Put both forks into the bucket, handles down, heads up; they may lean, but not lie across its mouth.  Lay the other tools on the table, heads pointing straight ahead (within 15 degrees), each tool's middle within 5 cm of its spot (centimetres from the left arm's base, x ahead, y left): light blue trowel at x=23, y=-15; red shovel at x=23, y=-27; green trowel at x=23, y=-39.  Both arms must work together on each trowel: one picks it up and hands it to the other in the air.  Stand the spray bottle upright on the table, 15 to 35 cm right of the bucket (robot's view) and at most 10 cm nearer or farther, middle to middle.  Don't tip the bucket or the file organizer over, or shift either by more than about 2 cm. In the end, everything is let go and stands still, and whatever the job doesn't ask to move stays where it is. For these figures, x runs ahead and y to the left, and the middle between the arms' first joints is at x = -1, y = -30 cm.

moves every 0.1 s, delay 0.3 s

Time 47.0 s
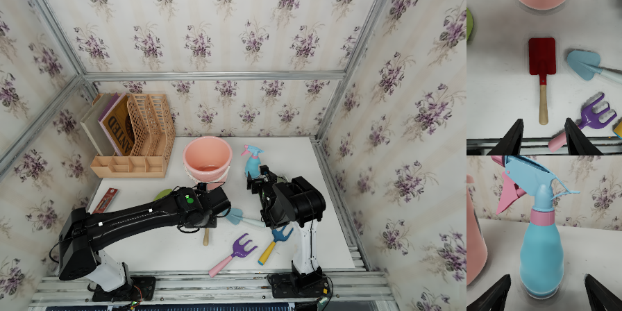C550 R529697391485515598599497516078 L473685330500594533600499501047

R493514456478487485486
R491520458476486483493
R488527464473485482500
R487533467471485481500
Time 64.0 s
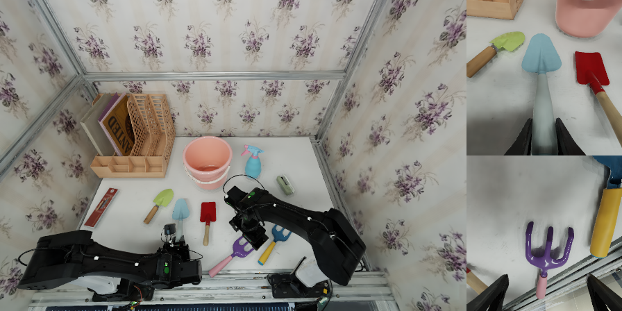C550 R512703318492599488569497428087 L448707321495556582600496509024

R504502500502507503500 L489515501499499504490
R502501502502505503500 L489512501499499504490
R500499503502504502500 L489509501499499504490
R499499503502503502500 L489508501499499504490
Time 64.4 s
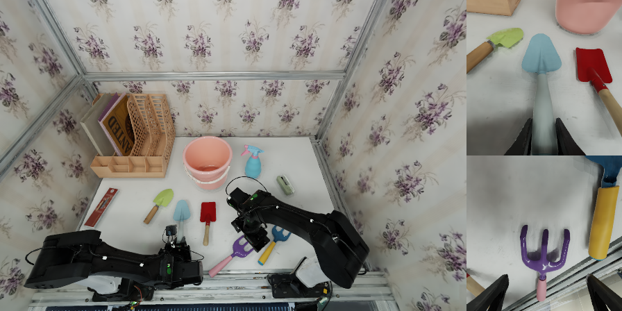C550 R513704317491599488566497424087 L449709321495557582600496509024

R500498502502503502500 L488508501499499505490
R500498502502502502500 L487508501499499505490
R500499502502502502500 L489507500499500505490
L494504500499500503490
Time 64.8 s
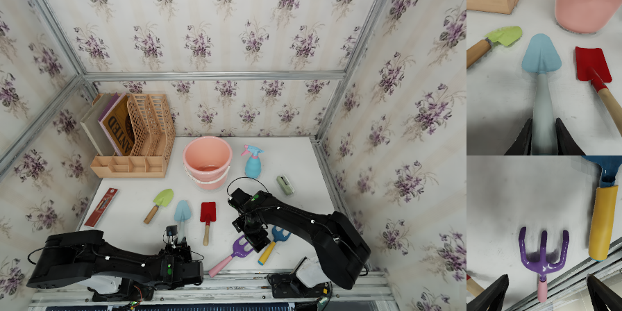C550 R513705318490599489564498423087 L449710321496556582599494509024

L498502500
hold
hold
hold
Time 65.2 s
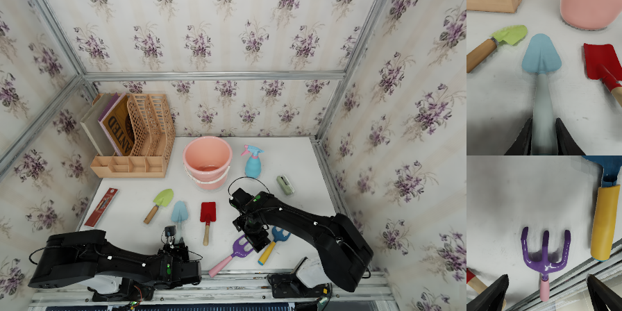C550 R513704318488599491563500422087 L446712322493557582600499510024

hold
R501501501498500501500 L500500500500500500528
R501501503497500503500 L500500500500500500528
R501507505496500504500 L500500500500500500524
R500512505495498505500
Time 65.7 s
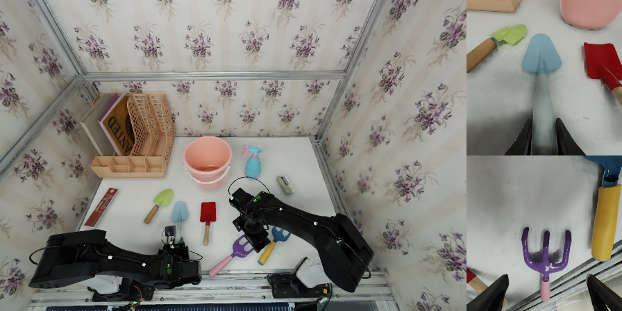C550 R513704318488599491562501422087 L446712322493557582600499509026

R500517502496497504500 L500491497
R499520500497496503500 L500482494
R498519498498496502500 L501468491
R497516500499497502500 L504458489
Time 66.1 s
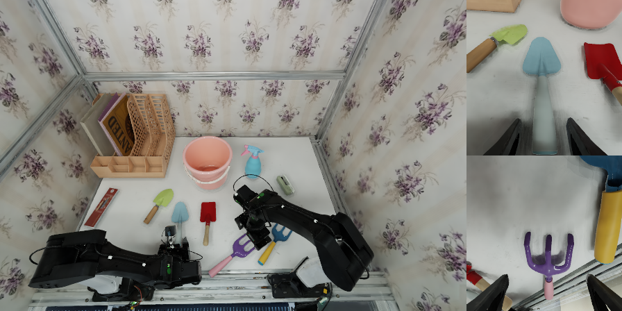C550 R514706320484598489559501419087 L446712322493557582600499509051

R497513501500497501500 L502462489
R497511501 L496466491
R498511500 L492471493500499503500
R499511500 L494472495
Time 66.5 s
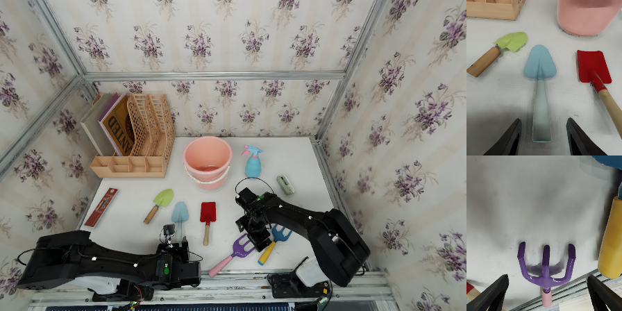C550 R515711319482597487560500420087 L447704320494557582600497509051

R499510499 L496474495
R499508499 L497478496
R499508499 L498481496
R500508498 L499482497
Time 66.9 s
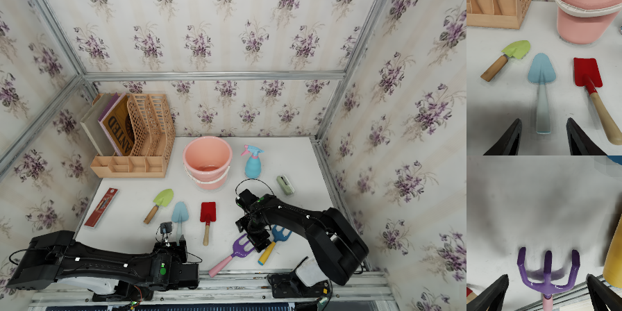C550 R515713320481597487560501420087 L446696318492557582600499510051

R500508498498498499500 L501483497
R500508498498498499500 L501483497
R500508498 L501484498
R500507498 L501485498
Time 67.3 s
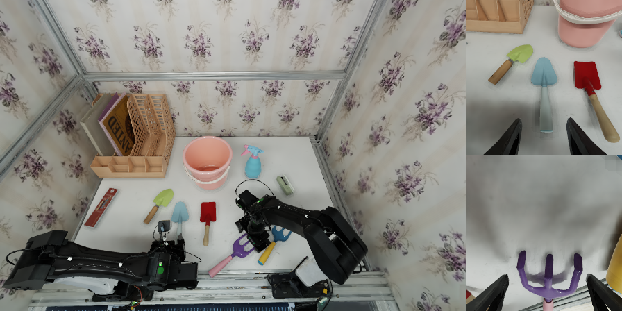C550 R515714320481597488560502420087 L446692318491557582599501510051

R500506498 L502488498
R500505498 L502490498
R500505498 L502492498
R500504498 L502492498
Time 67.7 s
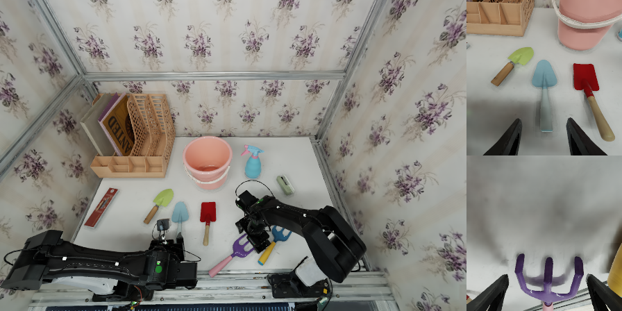C550 R515715320481597487560501420087 L445689318491557582599501510051

R501504497 L503492498
R500503498 L503492498
R500502499 L503494498
L501497498
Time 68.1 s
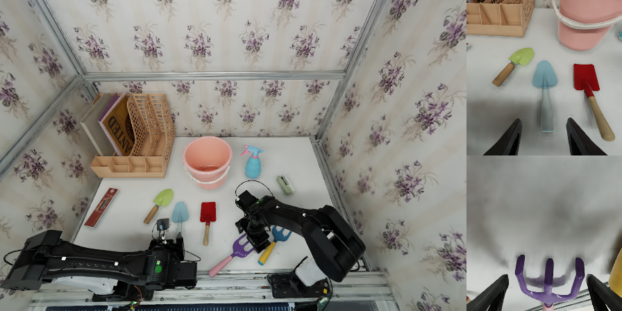C550 R515716320481597487561501420087 L445689318491557582599502510051

hold
hold
hold
hold
